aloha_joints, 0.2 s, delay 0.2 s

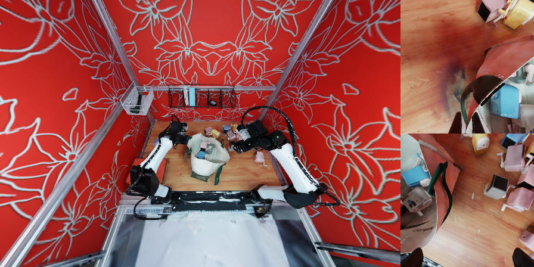R joints 28 74 93 -80 1 1, 242 -178 292, 45 22 -87, 45 -89 0, 91. L joints -14 82 74 -47 9 0, 353 181 198, 50 -29 -81, -32 -94 14, 10. Camera -149 80 879, 64 -1 -77, -1 -100 1
[-0.240, 1.438, 1.293, -0.816, 0.150, -0.006, 0.11, 0.485, 1.287, 1.625, -1.400, 0.022, 0.022, 0.99]

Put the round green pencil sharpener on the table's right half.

[-0.239, 1.438, 1.293, -0.809, 0.141, -0.007, 0.00, 0.849, 1.538, 1.914, -1.494, 0.017, 0.030, 0.87]
